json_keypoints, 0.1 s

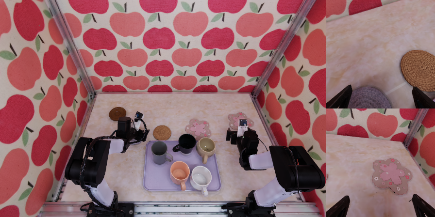R 380 -337 92, 92 -20 -35, -14 -97 18, 93. L 408 201 74, 73 -37 -57, -46 -89 -2, 89. Camera -128 77 882, 64 0 -77, 0 -100 0
{"right": {"points": [270.1, -313.7, 133.6, 388.1, -282.1, 81.8, 372.3, -392.4, 102.4]}, "left": {"points": [319.8, 245.3, 142.0, 382.9, 152.7, 72.5, 433.0, 249.8, 74.7]}}

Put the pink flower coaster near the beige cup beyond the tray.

{"left": {"points": [341.6, 212.8, 144.9, 375.0, 109.8, 70.0, 447.2, 190.6, 69.5]}}
